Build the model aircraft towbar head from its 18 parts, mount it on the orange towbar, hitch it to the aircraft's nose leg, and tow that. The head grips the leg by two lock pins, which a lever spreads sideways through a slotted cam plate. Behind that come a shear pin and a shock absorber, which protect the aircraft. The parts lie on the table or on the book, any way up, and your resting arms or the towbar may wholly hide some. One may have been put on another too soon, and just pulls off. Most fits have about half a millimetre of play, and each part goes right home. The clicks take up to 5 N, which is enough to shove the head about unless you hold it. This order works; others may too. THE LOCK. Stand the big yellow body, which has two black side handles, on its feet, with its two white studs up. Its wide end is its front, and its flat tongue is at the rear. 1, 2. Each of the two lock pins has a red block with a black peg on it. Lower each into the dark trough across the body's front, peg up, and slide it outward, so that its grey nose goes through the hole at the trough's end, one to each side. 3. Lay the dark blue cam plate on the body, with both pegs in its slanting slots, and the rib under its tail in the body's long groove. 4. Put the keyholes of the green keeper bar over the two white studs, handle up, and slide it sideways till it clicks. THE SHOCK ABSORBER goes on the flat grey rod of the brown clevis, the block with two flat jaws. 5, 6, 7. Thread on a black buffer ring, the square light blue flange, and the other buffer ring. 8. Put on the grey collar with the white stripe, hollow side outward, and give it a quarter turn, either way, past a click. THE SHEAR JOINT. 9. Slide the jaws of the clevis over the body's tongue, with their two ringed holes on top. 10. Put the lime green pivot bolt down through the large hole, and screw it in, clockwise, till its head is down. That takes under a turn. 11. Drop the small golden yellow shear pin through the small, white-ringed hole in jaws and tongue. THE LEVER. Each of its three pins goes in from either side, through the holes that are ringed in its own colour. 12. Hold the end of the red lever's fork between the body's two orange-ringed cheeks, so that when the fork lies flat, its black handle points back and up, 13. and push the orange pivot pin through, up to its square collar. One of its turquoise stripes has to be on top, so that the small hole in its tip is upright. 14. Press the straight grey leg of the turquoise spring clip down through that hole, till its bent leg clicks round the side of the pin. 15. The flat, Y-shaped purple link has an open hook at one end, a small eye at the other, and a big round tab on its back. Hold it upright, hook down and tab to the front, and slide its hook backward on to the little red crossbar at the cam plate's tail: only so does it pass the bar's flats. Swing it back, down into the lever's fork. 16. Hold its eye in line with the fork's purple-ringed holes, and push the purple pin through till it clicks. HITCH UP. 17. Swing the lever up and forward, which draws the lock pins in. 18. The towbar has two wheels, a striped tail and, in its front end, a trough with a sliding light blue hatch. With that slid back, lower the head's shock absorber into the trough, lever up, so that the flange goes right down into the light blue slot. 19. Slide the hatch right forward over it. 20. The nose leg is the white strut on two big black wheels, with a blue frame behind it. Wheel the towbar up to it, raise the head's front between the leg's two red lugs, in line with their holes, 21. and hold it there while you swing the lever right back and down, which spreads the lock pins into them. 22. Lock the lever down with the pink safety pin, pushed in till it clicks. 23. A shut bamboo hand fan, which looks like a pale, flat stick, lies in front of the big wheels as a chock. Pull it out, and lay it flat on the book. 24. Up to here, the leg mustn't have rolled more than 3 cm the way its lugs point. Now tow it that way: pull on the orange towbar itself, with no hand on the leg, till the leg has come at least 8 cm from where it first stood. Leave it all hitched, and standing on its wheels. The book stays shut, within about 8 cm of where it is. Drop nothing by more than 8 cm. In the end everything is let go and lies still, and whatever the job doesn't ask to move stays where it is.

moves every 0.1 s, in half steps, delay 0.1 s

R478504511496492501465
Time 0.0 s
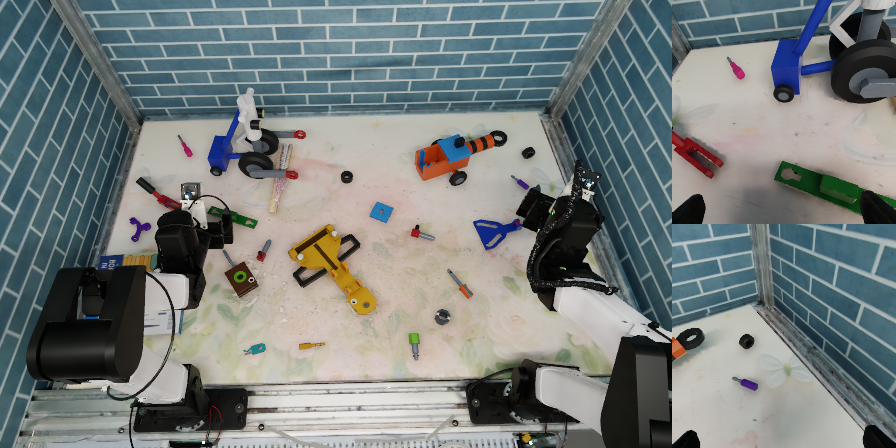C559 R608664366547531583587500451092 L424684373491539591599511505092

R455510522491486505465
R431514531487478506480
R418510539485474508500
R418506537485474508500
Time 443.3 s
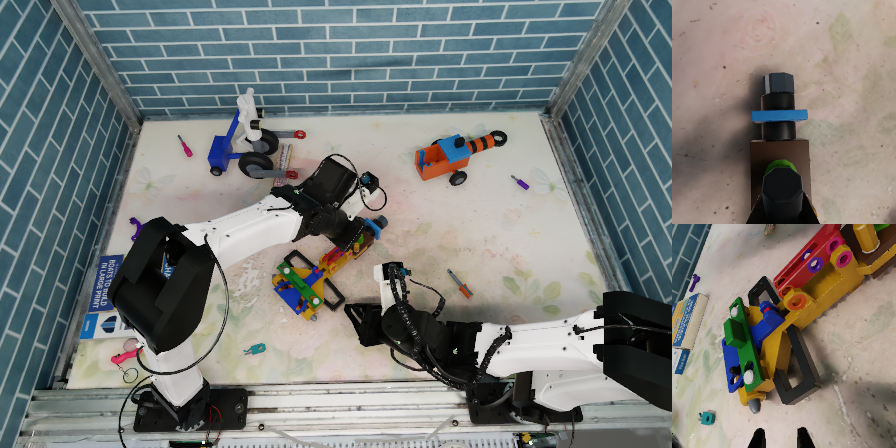C559 R502687318435552555573563527018 L507686358542585533568494427016

L498506500512502512490
L498504500511502510490
L500498500507502507490
L500498502505500505490
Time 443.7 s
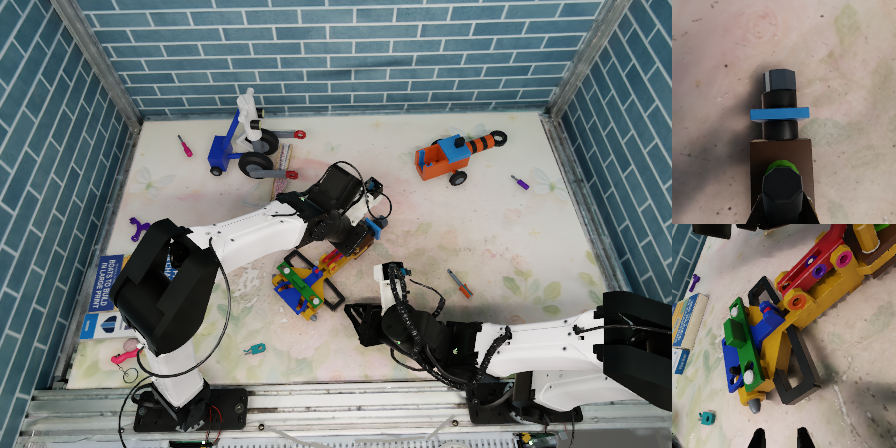C559 R502687318435552555573563527018 L507687357539585535568499427016

L500496502
L500496502
L500496502
L500496502
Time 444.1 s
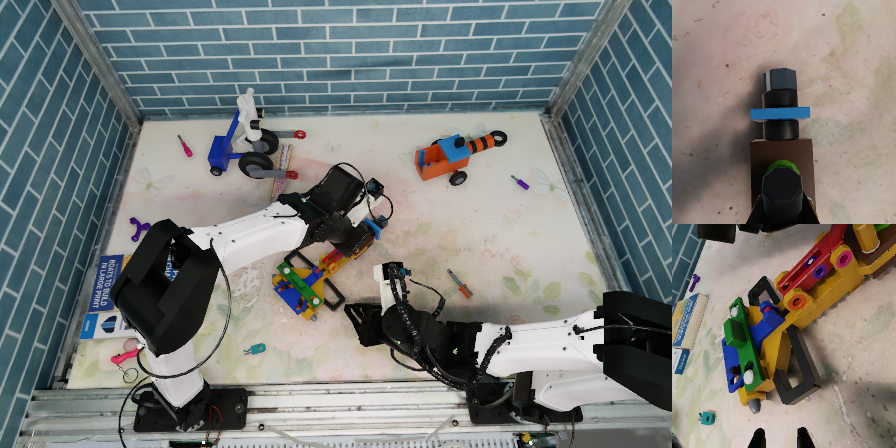C559 R502687318435552555573563527018 L507687357538585536568501427016

L500496502
L500496502
L500496502
L500496502
L500496502
L500496502
L500496502
L500496502
L500496502
L500496502
L500496502
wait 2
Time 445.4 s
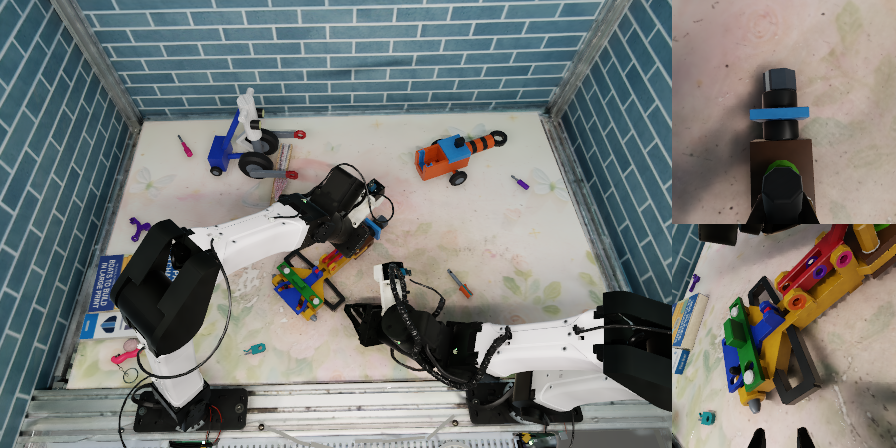C559 R502687318435552555573563527018 L507687357538585536568501426016

L500496500
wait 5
L502498500500500498490
L502498502503500496490
L502500502
L504500501503502494490
L504500501503502494490
L504502501503502494490
L504500499503502494490
hold
hold
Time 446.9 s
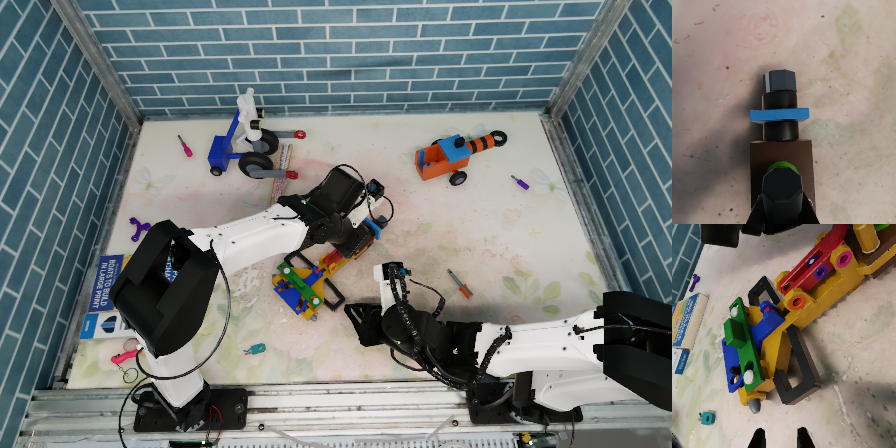C559 R502687318435552555573563527018 L508687357539584537568502426016

hold
hold
hold
hold
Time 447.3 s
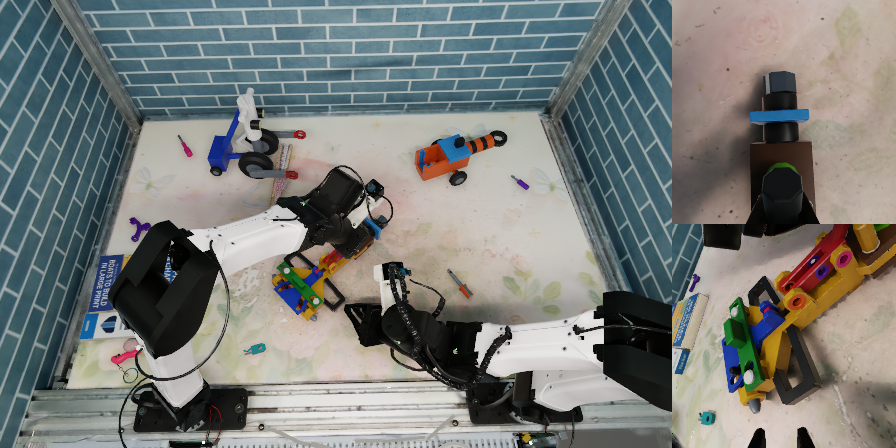C559 R502687318435552555573563527018 L508687357539584538568502426016

R500500500500500500520 L500500498500500500514
R500500500500500500520 L500500498500500500512
R500500500500500500511 L500500498500500500509
L497504495
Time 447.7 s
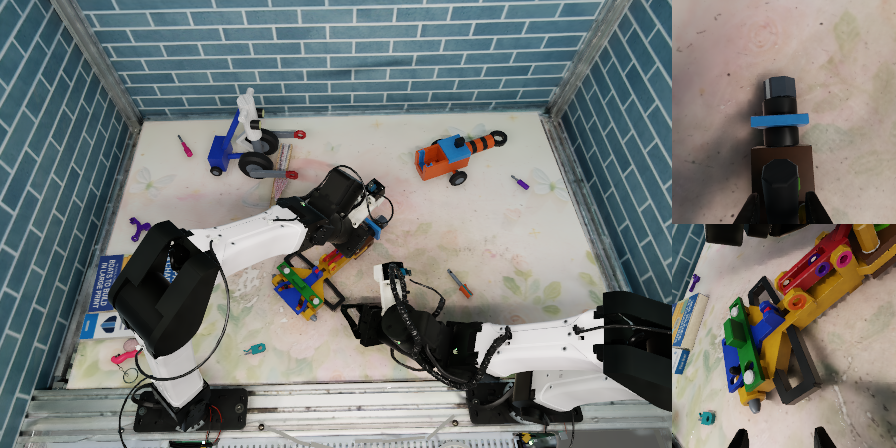C559 R502687318435552555573563527037 L508687358540583539567503426027

L497504494
L497504494
L497504494
L497504495
R510504516503500492500 L493490493
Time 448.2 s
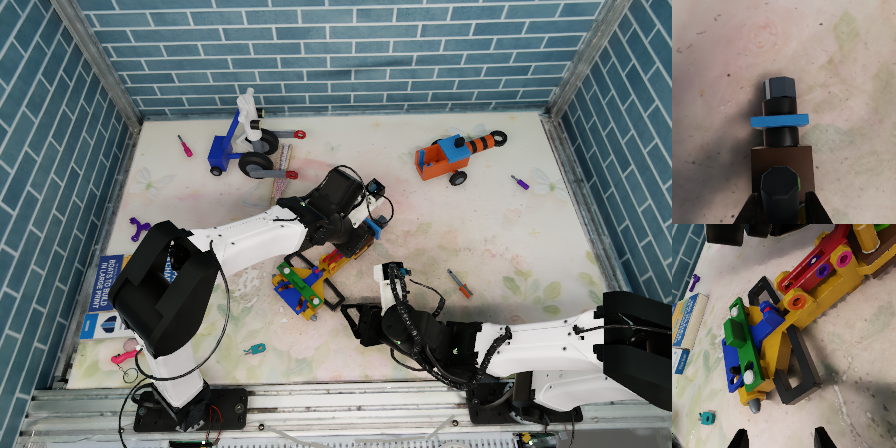C559 R502687318435552555573563527037 L508687358540583539567502426027

R522508529504502484500 L489476492496498501500
R542514546506500471500 L485464492
R556518560510500461500 L485454494498496502500
R564514560508496455500 L472452496498494502500
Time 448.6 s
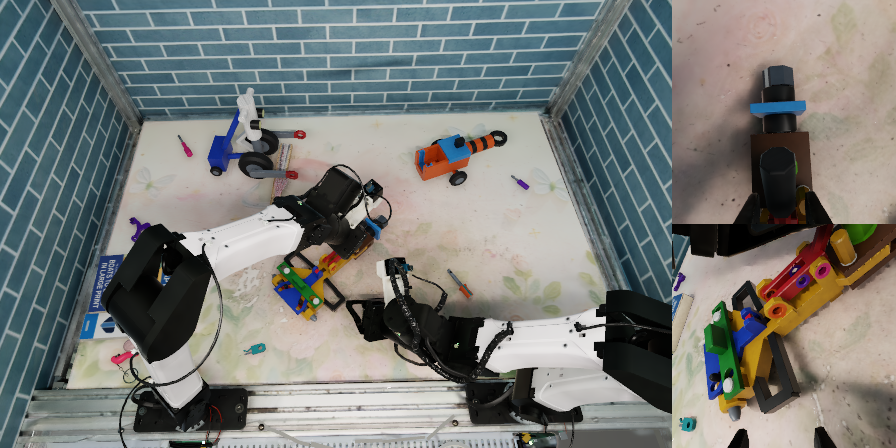C559 R507689324442557557580554527037 L506684355539585537567502426027

R569516554507492450500 L460452496498490502500
R552514534503492462500 L464464499498492502500
R559514528500490460500 L448468495495488503500
R567516526496488457500 L435474487491486507500
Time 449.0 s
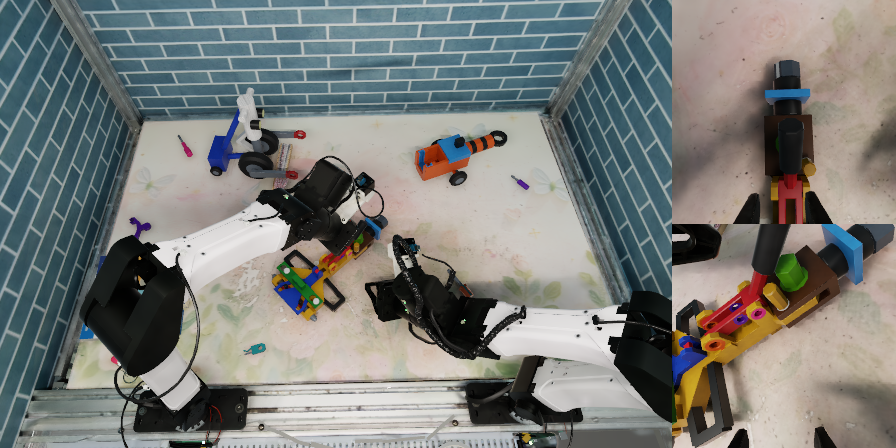C559 R516691331453566558588537529037 L501677354537585538569502428027

R559508526497490465500 L439480487493488507500
R564508521495488465500 L430482480491486509500
R571512514491486462500 L425490471488486510500
R567508513491488466500 L429496472488486510500
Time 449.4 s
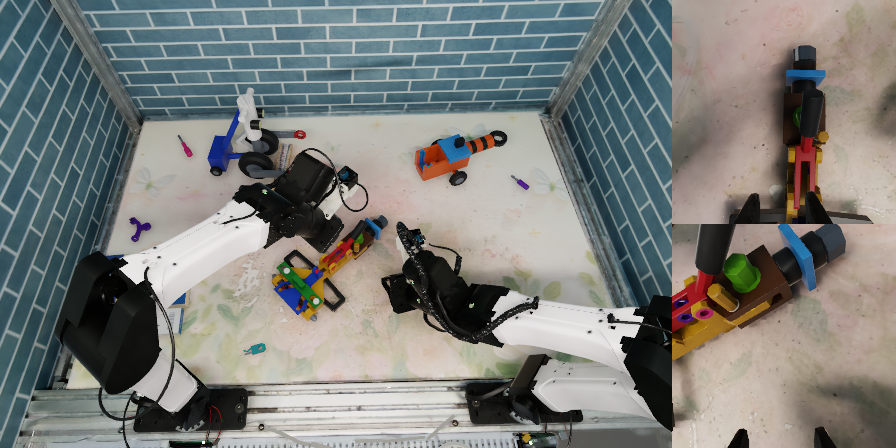C559 R527693336463574556592522531037 L492672351534586538573501432027

R574504508489486466500 L424494469488486510500
R579506501485484466500 L422492465488484510500
R575504498484486468500 L426496467488486510500
R578502489482484469500 L426496463486486510500
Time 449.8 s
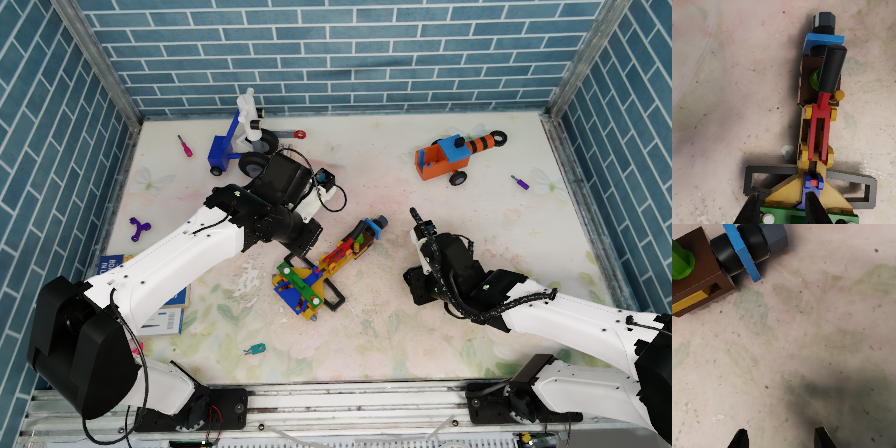C559 R539693339474582552594509533037 L481669347529588536577500437027

R581502481478480471500 L427498459486486510500
R580500479478482473500 L431502460486486510500
R575496468475480476500 L433502456486486510500
R566496461474478480500 L441502459486488510500
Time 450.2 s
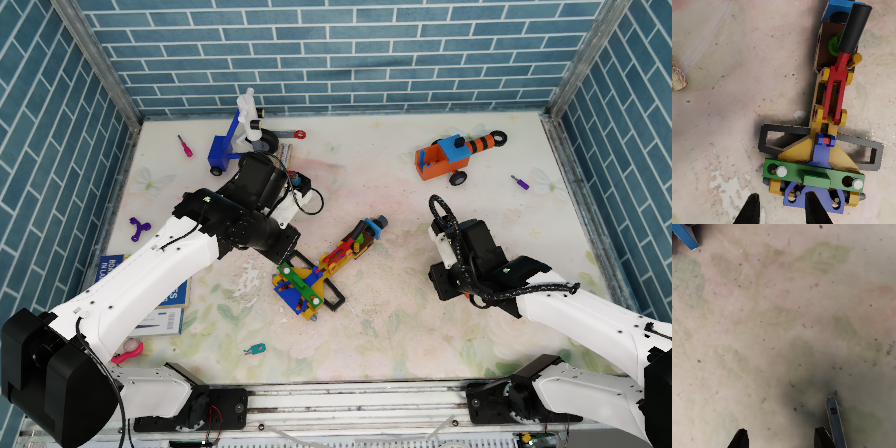C559 R551693338483589543593500538037 L472666341525590535581500441027

R560494458476480484500 L446506464486488510500
R550494461478482487500 L454508469489490509500
R533494466481484491500 L465510477491492509500
R527494469482486496500 L470510482491492507500
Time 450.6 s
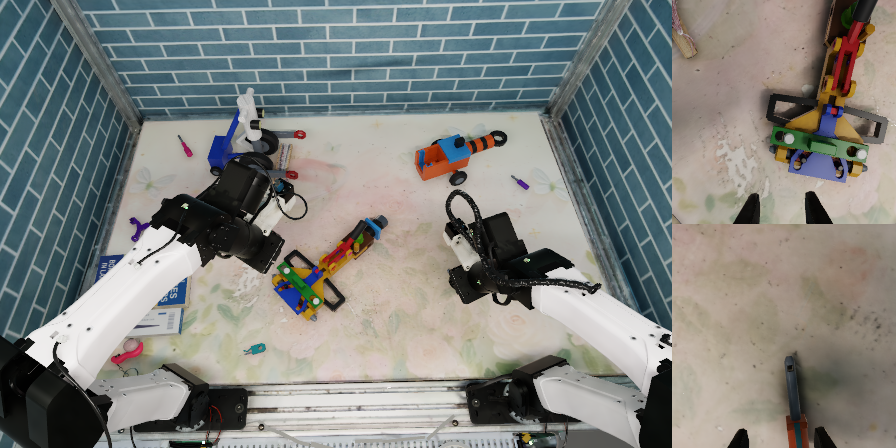C559 R560693333487593533589497544037 L465665336522592532583499445027

R522492473484490498500 L474508486493492507500
R519490476486492498500 L475508488493492505500
R515488478488492498500 L477508489495494505500
R515488480490494501500 L479508489495494505500
